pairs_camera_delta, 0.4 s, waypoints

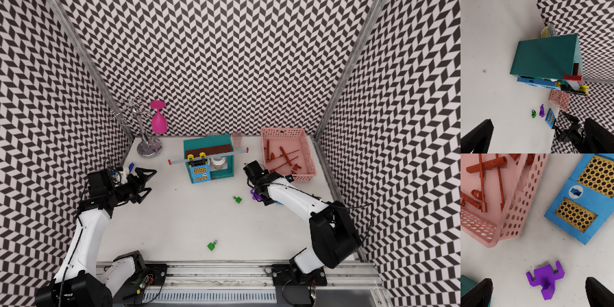R 170 151 874, 30 15 94, 34 91 -25, 93. L -319 111 785, 50 -23 83, 41 -79 -46, 93. Camera 878, -1 -64 -77

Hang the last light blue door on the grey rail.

R: position x=+103 y=+16 z=-8 rotation rx=-17.2 ry=-1.7 rz=+26.6 grip=+1 | L: position x=+0 y=+0 z=+0 rotation rx=-0.1 ry=+0.0 rz=+0.0 grip=+1
